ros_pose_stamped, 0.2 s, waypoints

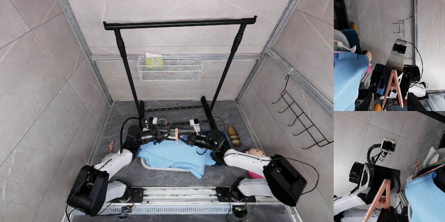R 240 7 246, 30 95 -1, 33 -12 -94, 3. L 257 66 254, 25 -97 -1, -8 -3 100, 38. Camera -129 70 890, 65 0 -76, 0 -100 -1
right_pose: {position: {x: 0.2405, y: 0.0072, z: 0.2460}, orientation: {x: -0.712, y: -0.018, z: -0.226, w: 0.665}}
right_gripper: {position: 0.0029}
left_pose: {position: {x: 0.2572, y: 0.0655, z: 0.2537}, orientation: {x: 0.709, y: 0.059, z: 0.117, w: 0.693}}
left_gripper: {position: 0.0378}

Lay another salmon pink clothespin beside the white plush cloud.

right_pose: {position: {x: 0.2349, y: 0.0129, z: 0.2468}, orientation: {x: -0.698, y: -0.034, z: -0.223, w: 0.679}}
right_gripper: {position: 0.0000}
left_pose: {position: {x: 0.2552, y: 0.0613, z: 0.2641}, orientation: {x: 0.695, y: 0.046, z: 0.132, w: 0.706}}
left_gripper: {position: 0.0382}
